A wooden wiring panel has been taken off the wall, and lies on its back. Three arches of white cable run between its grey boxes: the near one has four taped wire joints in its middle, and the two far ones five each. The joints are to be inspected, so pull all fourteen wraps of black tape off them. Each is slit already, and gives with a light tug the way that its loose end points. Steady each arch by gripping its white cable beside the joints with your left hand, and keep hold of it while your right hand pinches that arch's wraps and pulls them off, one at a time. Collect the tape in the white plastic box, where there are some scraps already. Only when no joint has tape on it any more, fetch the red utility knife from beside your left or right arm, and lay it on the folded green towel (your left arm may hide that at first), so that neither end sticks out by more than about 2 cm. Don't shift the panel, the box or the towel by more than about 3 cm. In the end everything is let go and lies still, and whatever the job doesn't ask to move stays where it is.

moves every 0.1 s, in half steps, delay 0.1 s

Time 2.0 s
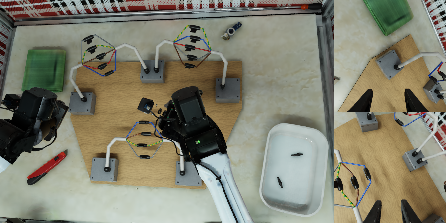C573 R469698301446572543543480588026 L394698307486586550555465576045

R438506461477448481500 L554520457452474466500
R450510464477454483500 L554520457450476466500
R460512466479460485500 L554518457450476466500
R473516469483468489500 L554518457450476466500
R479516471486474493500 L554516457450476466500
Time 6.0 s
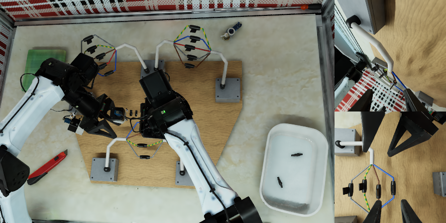C573 R456701296447584510506492599026 L435709294552572453507551586045

hold
R498510504498500502500 L504518494
R496518508 L507532488500500500500
R496520508 L509534488
R496520508 L516522495508500496500
R496516504 L518512499510500494500
R498518502498500504500 L516506499512500493500
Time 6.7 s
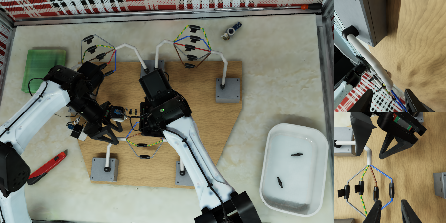C573 R455703297447584510506492599026 L434717290550570449505556583045

R500520498 L514500501512500493500
R500522496 L514496501512500493500
R500522494494500502500 L514492505512500493500
R502520494494500502500 L512494503512500493500
R502518492 L512496501512500493500
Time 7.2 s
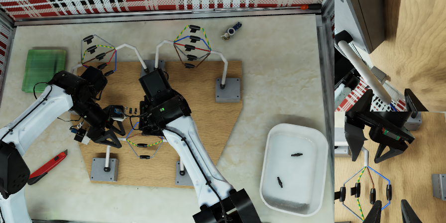C573 R454704298446584511506491599026 L435720288550570450505556583045

R502516492 L510492502512500493500
R504516490 L512488505512500493500
R504514490 L512484509512502493500
R502512492 L510482510510502494500
R500504496 L508482508510502494500
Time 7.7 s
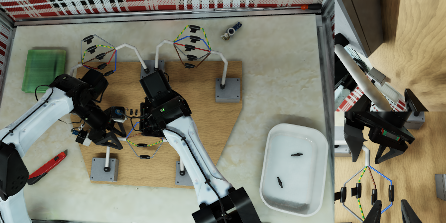C573 R454706297446584509506492600026 L436722287550571450504555583045

L508482508510502494500
L508482508510502496500
L506486506506502496460
L504494506504500498460
L502498506502500498478
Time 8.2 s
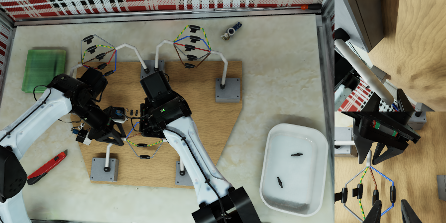C573 R454706297445583509505493600026 L436720288551571452506553585016

L502500504502502498491
L502500504502502498491
L502500504502502498491
hold
hold
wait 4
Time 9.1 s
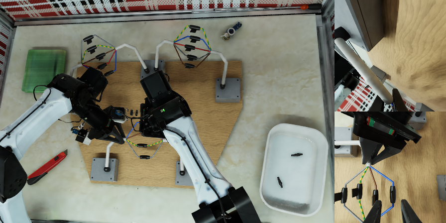C573 R454706297445583509505493600026 L437719288551572452505553585010

hold
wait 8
R498514502
R496528504
R494536506
R490536510
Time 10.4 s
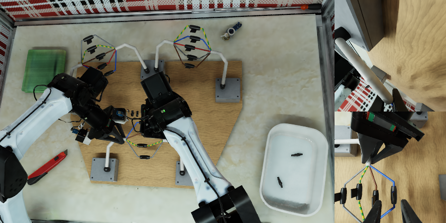C573 R454708296445583508506494600026 L437719288551572452505553585010

R489532513
R487528515
R489524513
R488522511
R492514508
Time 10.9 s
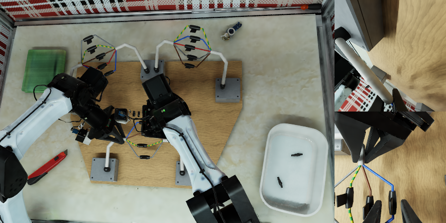C573 R454714298445583508506494600026 L437719288551572452506553585010

R492508506
R494504504
R494504502
R496504502
R496504502
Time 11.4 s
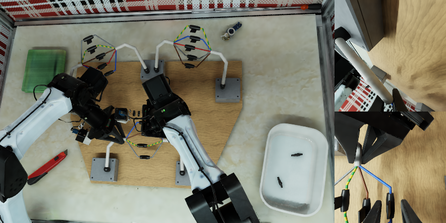C573 R453715299445583509506493600026 L437719288551571452506553585010

R496504502
R498504500
R498500500502498498474
R498500500502498498474
R498498502502500500491
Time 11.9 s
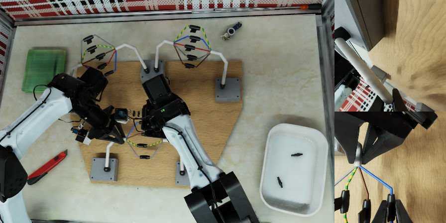C573 R453716298445583508506494600010 L437719288551571452506553585010

R500498504502500500491
R500498504502500500491
R500492502503498516491
R500486502504496534491
R498482498504494550491
R498474496505494558491
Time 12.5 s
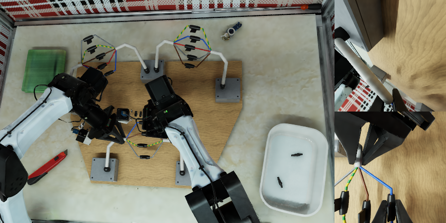C573 R453717298439579508506494600010 L437720288552571452506554584010

R500468496507494556491
R502462494505494554491
R514452491502496534491
R524444489499500516491
R524448489496500508491
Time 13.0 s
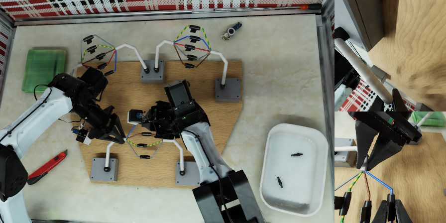C573 R452716298421561509505491600010 L437720288552571452506554584010

R522448491496500508491
R518452491498500508491
R504464492500498506491
R500468492500496506491
R498468494502496508491
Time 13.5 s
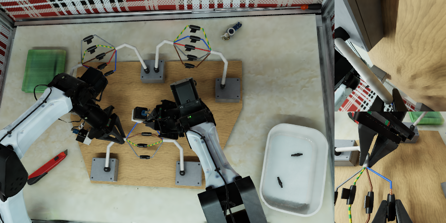C573 R456713298421561509507495600010 L437720288552571452506554584010

R496468496504496506491
R498478500504498506491
R500488500
R500498502
hold
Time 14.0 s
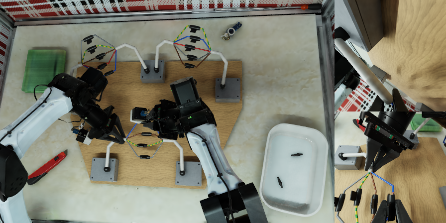C573 R455709297419558508505494600010 L437720288552571452506554584010

R502502502
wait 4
R518488497500500496491
R538474492500502494491
R563472485499504486491
R579476478499506482491
R587490472495506476491
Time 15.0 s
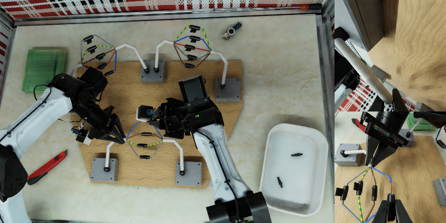C573 R462704297420559511508492599010 L437720288552571452506553584010

R591506468491506472491
R593514468491506470491
R594516466491504470491
R594516464491504470491
R594514466491502470491
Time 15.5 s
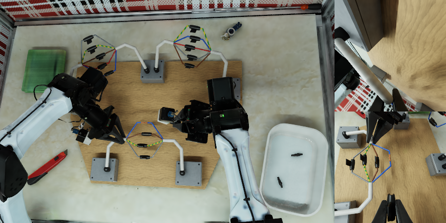C573 R479703294429569515514492599010 L437720288552571452506553584010

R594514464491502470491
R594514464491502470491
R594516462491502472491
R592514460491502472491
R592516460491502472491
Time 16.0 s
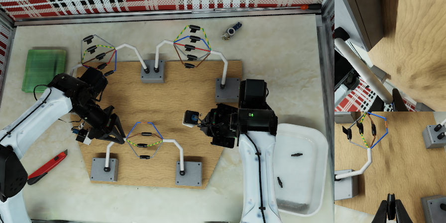C573 R498704291441578519519491598005 L437720288552571452506553585010

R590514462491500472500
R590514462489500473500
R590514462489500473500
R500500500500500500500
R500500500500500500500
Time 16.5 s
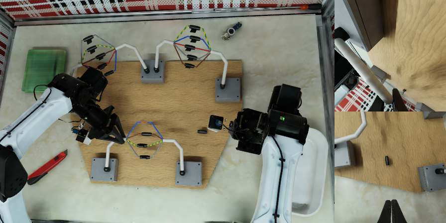C573 R516705288453586522523488597000 L437720288551571452506553585010

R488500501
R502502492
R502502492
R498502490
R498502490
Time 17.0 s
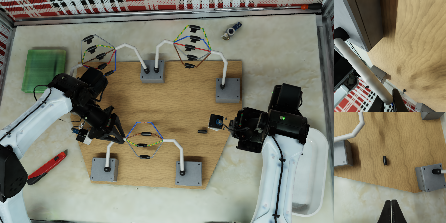C573 R515704289453585523522486597000 L437720288551571452506553585010

R474520497488498491536
R452538502481496481536
R446546505479496475523
R450558508477500471500
R462568510472504467500
R480558509477506471500
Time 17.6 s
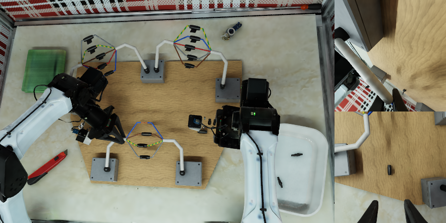C573 R504708290460590514513491599035 L437720288551571452506553585010

R482554511481506471500
R487544513485506473500
R485544515487504473500
R482542511487502477500
R490536508489504478500
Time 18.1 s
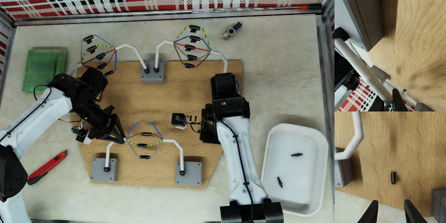C573 R498717292473596504511499599035 L437720288551571452506553585010

R498526508491506482500
R502524506493504486500
R502526504493504488500
R500530502493502488500
R500528502493502488500
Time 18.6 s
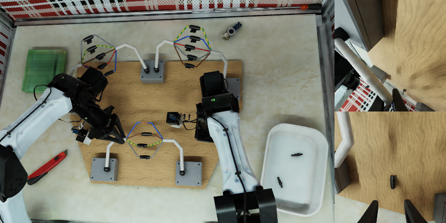C573 R496720293478598501512501599035 L437720288551571452506553585010

R500528500494502490500
R502528500496502492500
R504526500496502492500
R504526496494500492500
R504528492492500492500
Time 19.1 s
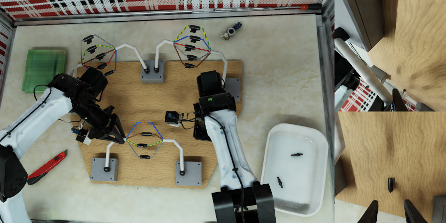C573 R496721294480598502512500599035 L437720288551571452506553585010

R504526490492500492500
R504524490492500492500
R504524490492500492500
R506524490492502492500
R506520490494502494500
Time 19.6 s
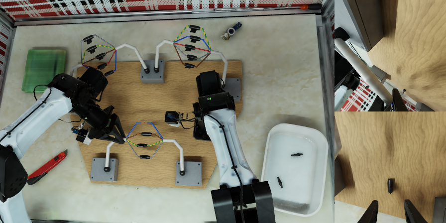C573 R496722294481598501512501599035 L437720288551571452506553585010

R504512492496502496500
R502506494
hold
hold
hold
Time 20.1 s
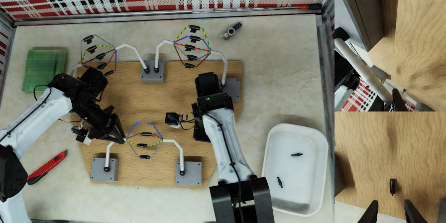C573 R496724293483599499513503599035 L437720288551571452506553585010

hold
R500516498
R500528498
R498532498
R498528504
R496520510
R496516510
